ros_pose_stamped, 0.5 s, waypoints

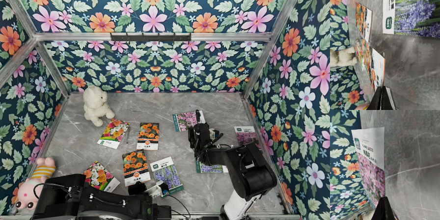R 414 -192 71, 84 16 -52, -52 -8 -85, 2. L 144 54 74, 79 17 -59, -56 -20 -81, 3. Camera -118 -56 885, 63 0 -77, 0 -100 0
right_pose: {position: {x: 0.4143, y: -0.1916, z: 0.0714}, orientation: {x: -0.668, y: 0.562, z: -0.308, w: 0.379}}
right_gripper: {position: 0.0017}
left_pose: {position: {x: 0.1444, y: 0.0539, z: 0.0739}, orientation: {x: -0.715, y: 0.532, z: -0.301, w: 0.339}}
left_gripper: {position: 0.0030}

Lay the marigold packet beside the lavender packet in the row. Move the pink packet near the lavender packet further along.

right_pose: {position: {x: 0.4137, y: -0.1923, z: 0.0690}, orientation: {x: -0.669, y: 0.562, z: -0.307, w: 0.376}}
right_gripper: {position: 0.0000}
left_pose: {position: {x: 0.1470, y: 0.0470, z: 0.0939}, orientation: {x: -0.708, y: 0.522, z: -0.331, w: 0.342}}
left_gripper: {position: 0.0000}
